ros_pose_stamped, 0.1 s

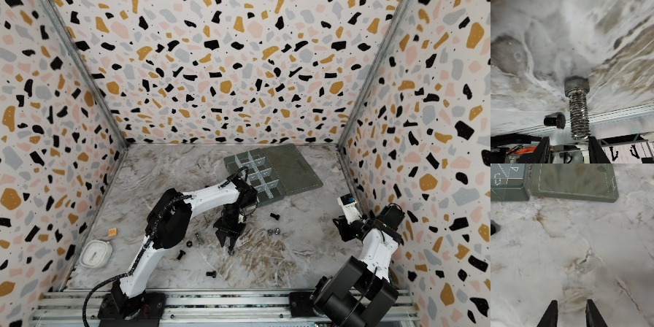R 246 -397 123, 68 24 -69, 33 -94 1, 25. L 180 4 60, -52 11 -85, -36 -93 10, 32. Camera -131 -47 883, 65 -2 -76, -1 -100 1
right_pose: {position: {x: 0.2463, y: -0.3974, z: 0.1232}, orientation: {x: -0.907, y: -0.157, z: -0.386, w: 0.064}}
right_gripper: {position: 0.0248}
left_pose: {position: {x: 0.1801, y: 0.0045, z: 0.0603}, orientation: {x: -0.942, y: 0.191, z: 0.277, w: 0.003}}
left_gripper: {position: 0.0325}

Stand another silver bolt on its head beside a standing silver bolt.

right_pose: {position: {x: 0.2463, y: -0.3975, z: 0.1232}, orientation: {x: -0.907, y: -0.158, z: -0.386, w: 0.063}}
right_gripper: {position: 0.0247}
left_pose: {position: {x: 0.1851, y: 0.0159, z: 0.0742}, orientation: {x: -0.920, y: 0.317, z: 0.231, w: 0.016}}
left_gripper: {position: 0.0333}
